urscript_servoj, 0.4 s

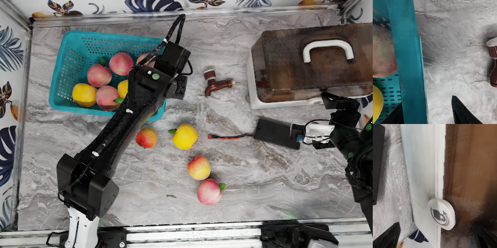R joints -15 70 45 -17 -15 -101, 351 -355 159, 74 6 -67, 67 1 74, 93. L joints -31 136 120 -56 -8 -17, 473 53 74, 32 -4 -95, -20 -98 -3, 56. Camera 218 -2 787, 18 1 -98, -4 -100 -2
servoj([-0.2581, 1.2287, 0.7823, -0.3015, -0.2551, -1.7639]) # right
rq_move(1) # right
servoj([-0.5396, 2.3725, 2.1018, -0.9820, -0.1397, -0.3004]) # left
rq_move(101) # left

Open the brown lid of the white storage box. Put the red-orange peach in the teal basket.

servoj([-0.2243, 1.3067, 1.0175, -0.3737, -0.2179, -1.7248]) # right
rq_move(0) # right
servoj([-0.6468, 2.3685, 2.1266, -0.9007, -0.1575, -0.3643]) # left
rq_move(103) # left
